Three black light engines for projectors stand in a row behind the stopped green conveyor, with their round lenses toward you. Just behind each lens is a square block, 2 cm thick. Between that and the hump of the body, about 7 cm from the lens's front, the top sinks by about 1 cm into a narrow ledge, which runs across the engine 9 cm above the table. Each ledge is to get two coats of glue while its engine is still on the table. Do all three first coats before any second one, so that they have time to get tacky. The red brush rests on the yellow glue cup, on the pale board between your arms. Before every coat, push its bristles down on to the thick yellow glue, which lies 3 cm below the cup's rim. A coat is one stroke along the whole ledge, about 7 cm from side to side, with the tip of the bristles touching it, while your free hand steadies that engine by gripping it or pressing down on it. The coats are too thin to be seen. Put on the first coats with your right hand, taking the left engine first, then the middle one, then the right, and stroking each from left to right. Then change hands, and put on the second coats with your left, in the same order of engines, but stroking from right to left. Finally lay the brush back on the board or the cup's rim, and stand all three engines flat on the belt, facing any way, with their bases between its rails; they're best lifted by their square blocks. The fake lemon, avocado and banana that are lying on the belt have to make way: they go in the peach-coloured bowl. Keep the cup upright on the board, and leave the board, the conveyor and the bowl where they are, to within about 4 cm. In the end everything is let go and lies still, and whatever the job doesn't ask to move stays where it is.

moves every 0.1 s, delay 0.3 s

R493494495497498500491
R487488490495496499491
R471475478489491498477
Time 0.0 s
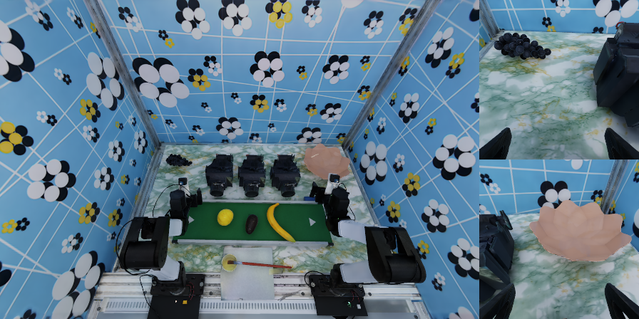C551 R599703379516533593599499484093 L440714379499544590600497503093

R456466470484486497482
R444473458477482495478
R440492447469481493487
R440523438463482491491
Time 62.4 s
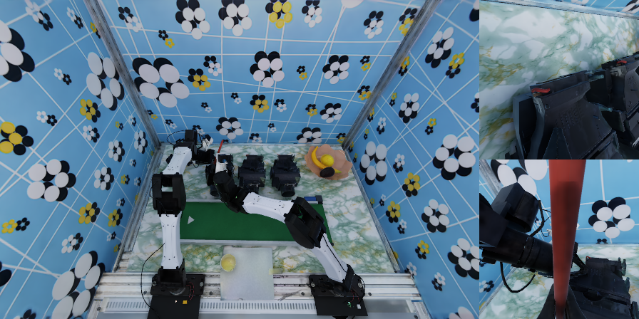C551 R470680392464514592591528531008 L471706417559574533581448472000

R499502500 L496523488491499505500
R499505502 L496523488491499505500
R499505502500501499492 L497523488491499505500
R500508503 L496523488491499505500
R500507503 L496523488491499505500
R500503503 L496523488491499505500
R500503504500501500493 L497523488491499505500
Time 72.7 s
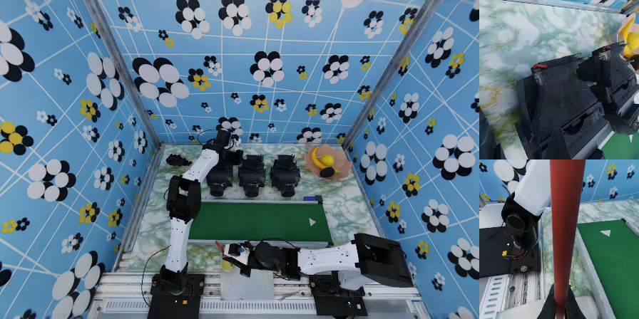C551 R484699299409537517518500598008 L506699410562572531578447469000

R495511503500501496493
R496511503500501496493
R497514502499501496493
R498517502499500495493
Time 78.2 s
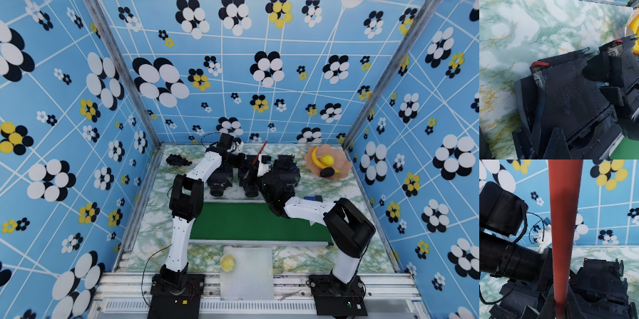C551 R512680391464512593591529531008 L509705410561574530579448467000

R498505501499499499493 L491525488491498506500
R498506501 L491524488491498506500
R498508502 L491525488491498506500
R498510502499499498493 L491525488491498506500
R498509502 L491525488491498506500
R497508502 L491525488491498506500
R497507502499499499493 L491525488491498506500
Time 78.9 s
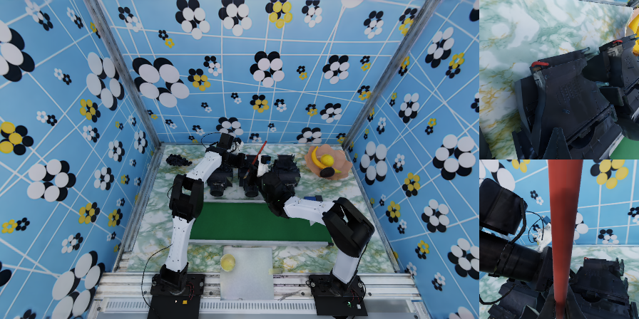C551 R512681392464513593591528531008 L509705410561574530579448467000

R498505502 L491525488491498506500
R500500500500500500493 L491525488491498506500
R500500500 L491525488491498506500
L491525488491498506500
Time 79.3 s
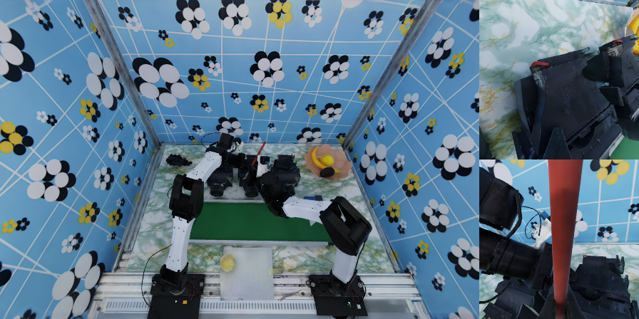C551 R512683393465514592591528531008 L509705410561574530579448467000

L491525488491498506500
R499504500 L491525488491498506500
R499507501499500499493 L491525488491498506500
R502507501 L491525488491498506500
R505507500 L491525488491498506500
R510507499498502498493 L491525488491498506500
R515507499498502498493 L491525488491498506500
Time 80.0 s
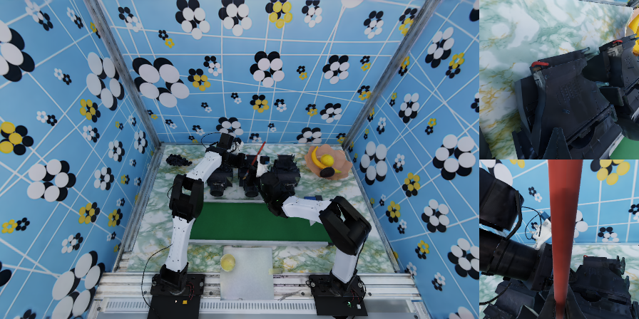C551 R511683393465514593591528531008 L509705410561574530579448467000

R521508497498503498493 L491525488491498506500
R526508496498504497493 L491525488491498506500
R531508496497505496493 L491525488491498506500
R531507496497505495493 L491525488491498506500
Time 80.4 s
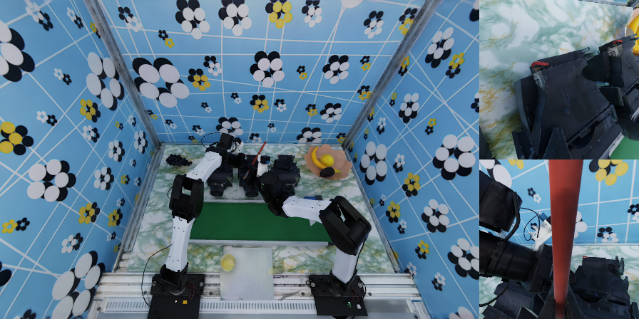C551 R513683393465513593591529530008 L509705410561574530579448467000

R531508496497505495493 L491525488491498506500
R530508495497505495493 L491525488491498506500
R529508494497505495493 L491525488491498506500
R529508494497505494493 L491525488491498506500
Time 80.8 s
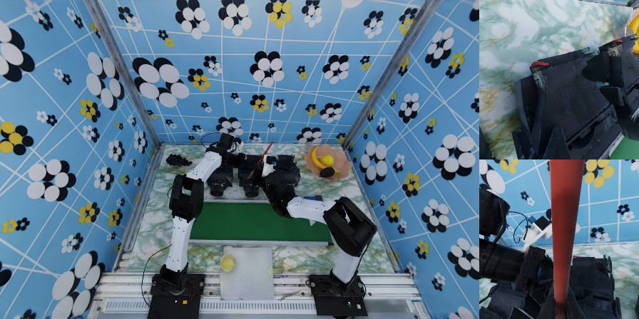C551 R520683393468513594591531526008 L509705410561574530579448467000

R529508494497505494493 L491525488491498506500
R528507494497504494493 L491525488491498506500
R526507494497504495493 L491525488491498506500
R523506494497504495493 L491525488491498506500
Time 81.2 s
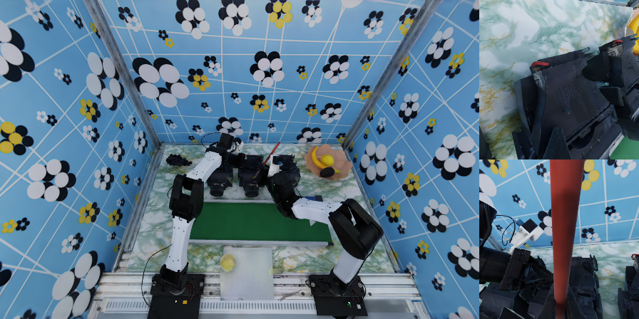C551 R527683393472513595592531523008 L509705410561574530579448467000

R518505493497503495493 L491525488491498506500
R515504492498502495493 L491524488491498506500
R512495493498501496493 L491525488491498506500
R508484493499501496493 L491525488491498506500
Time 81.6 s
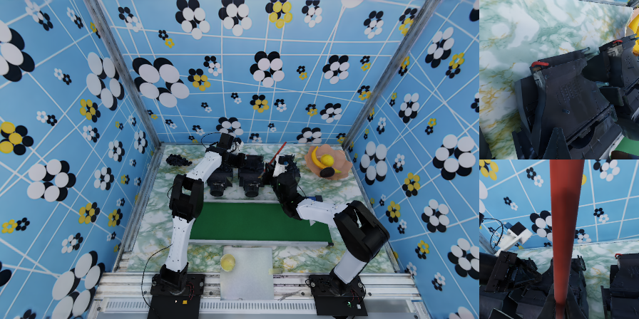C551 R532683393476514596593530519008 L509705410561574530579448467000

R506466493499500497493 L492517489493498504500
R504450495 L493509490494499502500
R495448480501494496493 L494500491496499500500
R487457464501488494493 L494490493498499498500
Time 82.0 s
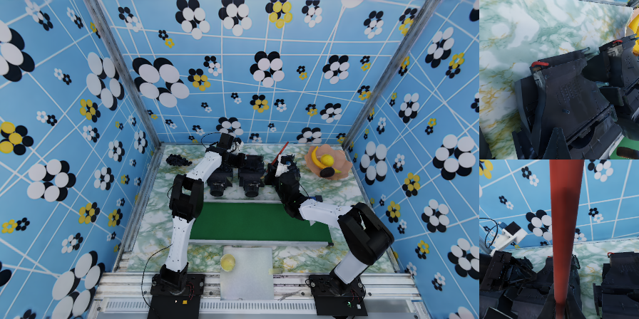C551 R534680392477516596594529517008 L509705410561574530579448467000

R475484443499480491493 L496481494499499496500
R462504429499474489493 L498472495501500494500
R456521421499470487493 L500462496502500492500
R456524420500469486493 L501453498504500490500
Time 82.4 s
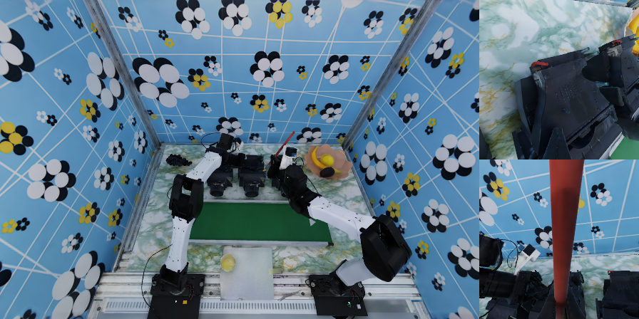C551 R533661386472510596593529524008 L509705410561573531579448467000

R458519421502468487493 L518449500510503490500
R460513421503468489493 L534446503516506490500
R461513421504468490493 L559450504523510492500
R461515420504469489493 L580454505528514493500
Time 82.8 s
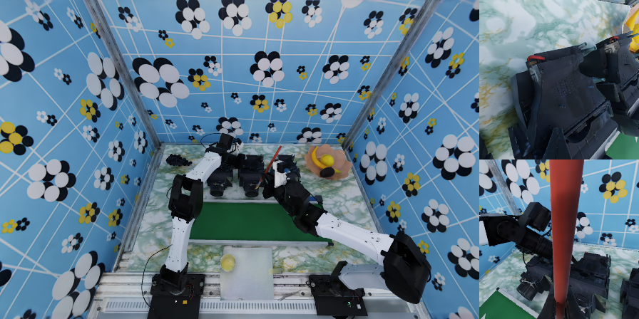C551 R519665363446513583584520551008 L509704408563573528577446467000

R461518419504469489493 L590458507532516494500
R462518419504469488493 L587465514532516495500
R464518420504469489493 L566481518527511497500
R466518421504470489493 L550489518523508499500
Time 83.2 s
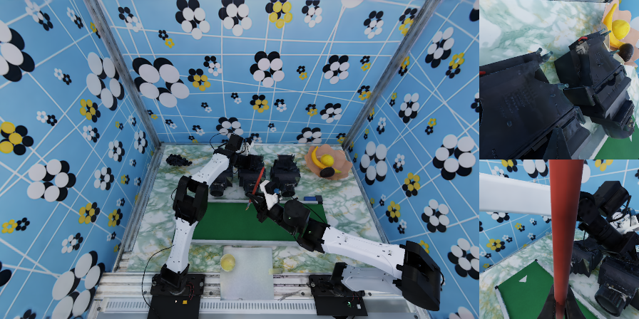C551 R505665339424514563565513575008 L529699404569566529570449449000

R467518424504471490493 L526491518517503500500
R467520428504472490493 L513487518513501500500
R474527445504477492493 L506479516511500498500
R482533459504483494493 L503479513509499497500
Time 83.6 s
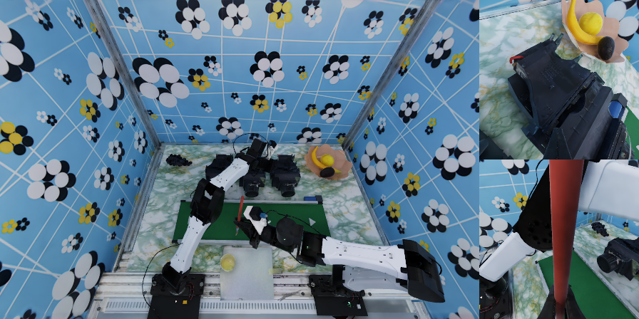C551 R493668315409519538540506592008 L549704404572564529562460433000

R491536476503489496493 L502478511507499497500
R497538483502493499493 L502478510507499496500
R500532489502495500493 L502478510507499496500
R501523490502495501493 L503478510507499496500
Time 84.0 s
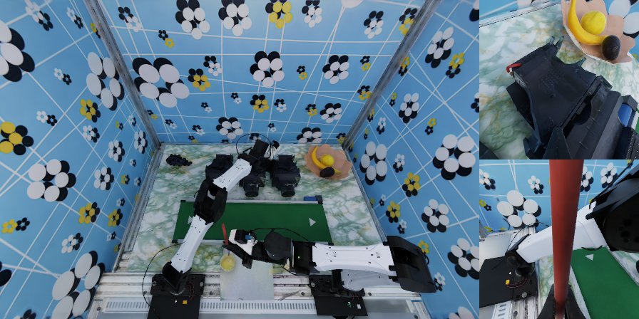C551 R485677302406525522523501597008 L549705406571563531563463431000

R500509491502496503493 L503478509507499496500
R500502491502496503493 L504479508506500496500
R501502491501496502493 L503482506505500497500
R502505491501496500493 L502487504503500498500
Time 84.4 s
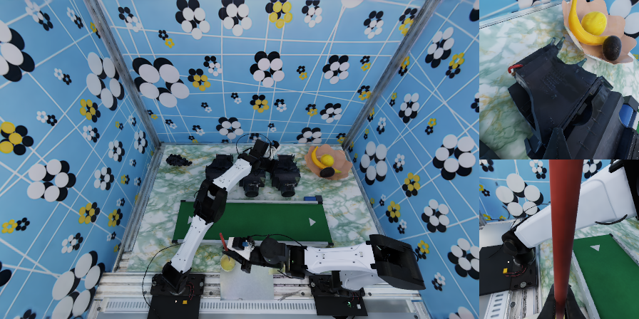C551 R485686301406527521522501598008 L549704406571563532563464431000

R503507491501496499493 L500494502
R503508491501496498493
R502507492501497498493
R501504494
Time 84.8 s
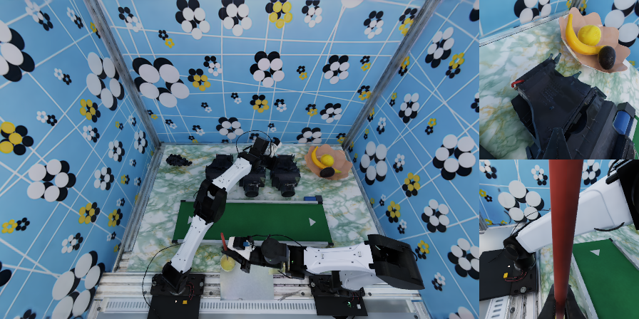C551 R484685301405524521522501598008 L550700408573559535562465430000

R501502497
hold
hold
hold
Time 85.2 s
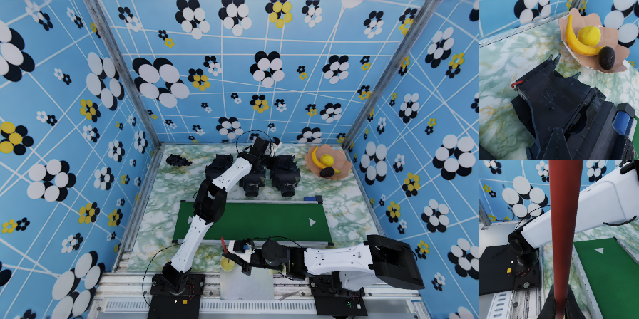C551 R485687299405525518519500598008 L551700408573559535562465429000

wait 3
R499502501499500499493
R499505501
R498507501
R497510501499500497493
R497512502499500497493
R497511502499500497493
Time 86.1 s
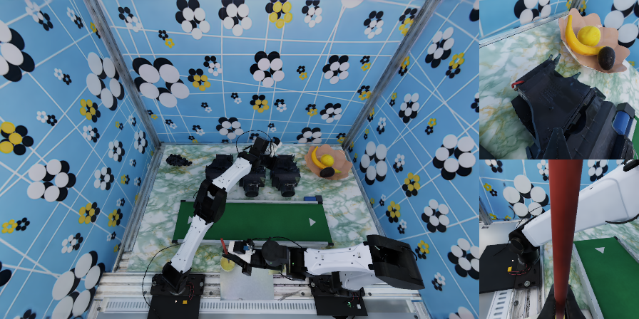C551 R485687299405525518519500598008 L550700408572560534562465430000

R497510502499500497493
R497510502499500497493
R497509502
R496509503499501497493
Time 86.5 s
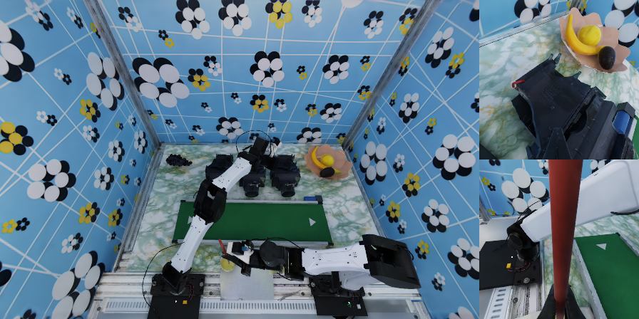C551 R484691299406529517518500598008 L550700408572560534562465430000

R496509503
R496507503499501498493
R495507503499501498493
R495506503
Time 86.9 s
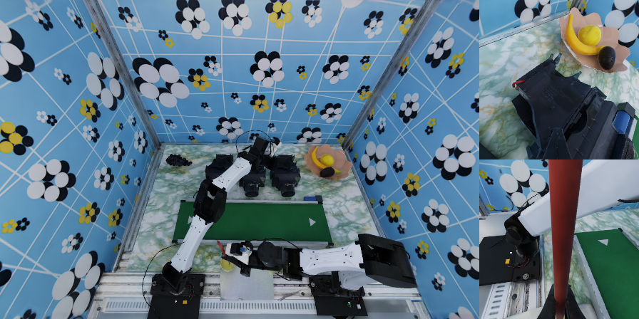C551 R484694299407532517518500598008 L550700408572560534562465430000

R494506503500501498493
R494504503
R493504503500501499493
R493503503499501499493
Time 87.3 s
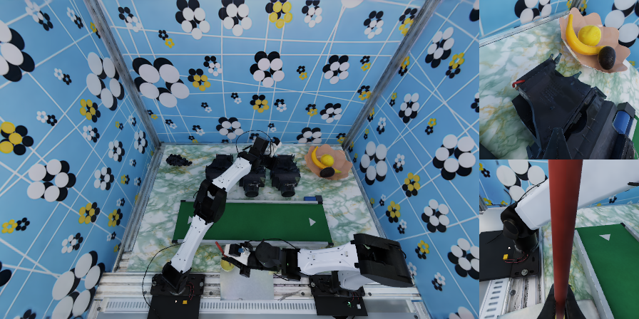C551 R484698299408535517518500598008 L550700408572560534562465430000

R493503503499501499493
R493502503500501499493
R493503503
R495505503500501498493
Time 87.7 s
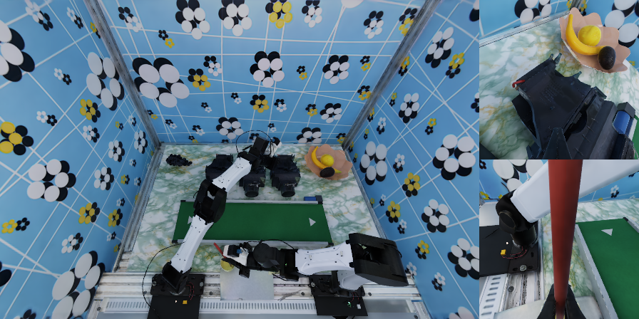C551 R484701299409537517518500598008 L550700408572560534562465430000

R500500500500500500493
R500500500
hold
hold
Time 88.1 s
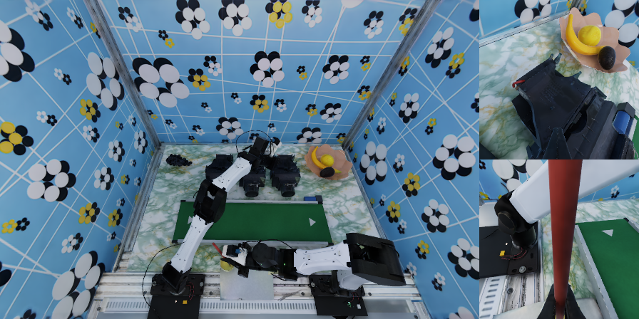C551 R483701299409537517518499598008 L550700408572560534562465430000

R502493500
R504485500
R506472500
R506460500
R503447501
R502442501
R514450518500506499493
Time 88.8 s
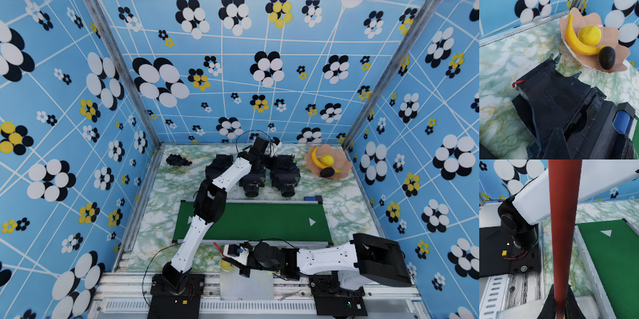C551 R484695298408536517518500598008 L550700408572560534562465430000

R528461533499511499493
R542476551498517499493
R547480563498521500493
R549483565498522502493
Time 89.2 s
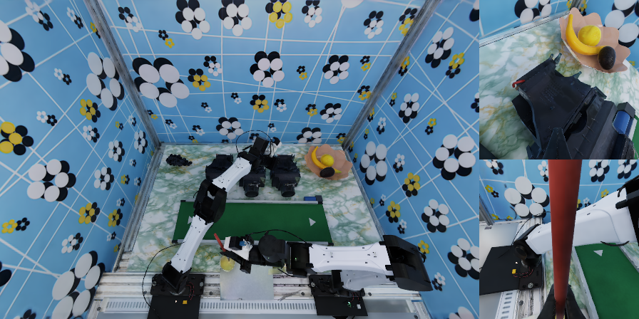C551 R486675301407531519520500598008 L550700408572560534562465430000

R550487564497522502493
R550491563496521503493 L500506500500500501500
R549490561496521504493 L500513500499500503500
R548491560496520505493 L500520500498500505500
